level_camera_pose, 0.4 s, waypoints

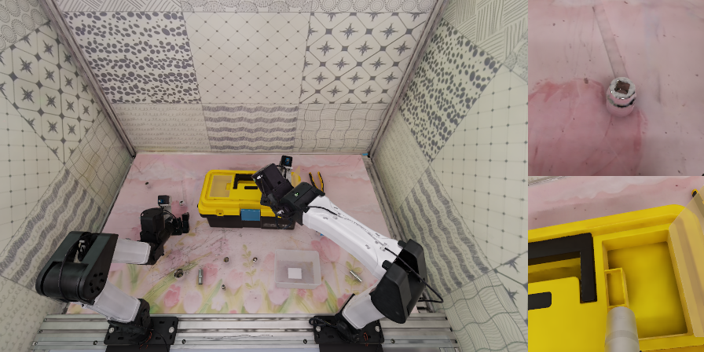R 46 633 475, 0 69 73, 98 14 -13, 19. L -336 829 505, 1 53 85, 100 -3 1, 92. Camera 873, 0 76 65, 100 0 0
R511658369500569573598514487019 L416707376501553585600497501092

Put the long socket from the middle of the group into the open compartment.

R514658376501554584600505495000
